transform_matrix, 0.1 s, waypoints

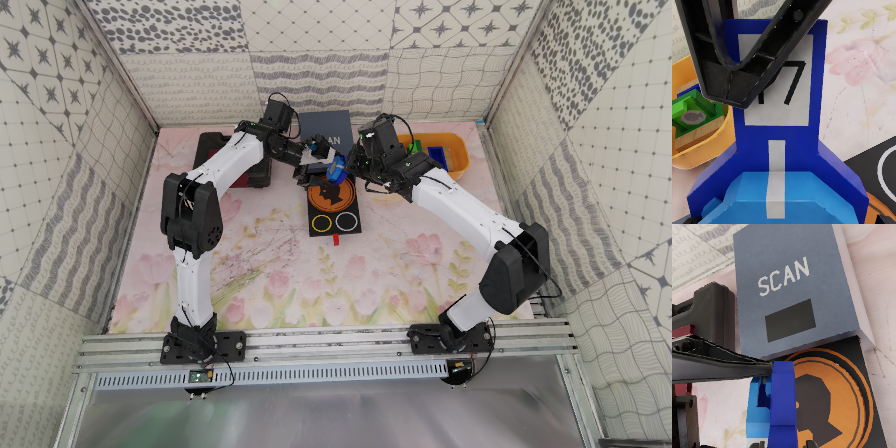R 375 -79 252, 69 32 -65, -8 -86 -51, 15. L 395 -24 197, -9 -88 -47, -90 28 -35, 80. Camera -187 -10 941, 49 -2 -87, -4 -100 0
right matrix: 0.721 -0.080 0.688 0.375 -0.401 -0.858 0.321 -0.079 0.565 -0.507 -0.651 0.252; gripper: 0.015
left matrix: -0.435 -0.896 -0.094 0.395 -0.388 0.280 -0.878 -0.024 0.813 -0.345 -0.469 0.197; gripper: 0.080

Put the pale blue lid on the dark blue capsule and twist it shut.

right matrix: 0.720 -0.084 0.689 0.376 -0.406 -0.856 0.320 -0.079 0.563 -0.510 -0.650 0.252; gripper: 0.000
left matrix: -0.437 -0.896 -0.085 0.395 -0.387 0.273 -0.881 -0.024 0.812 -0.351 -0.466 0.200
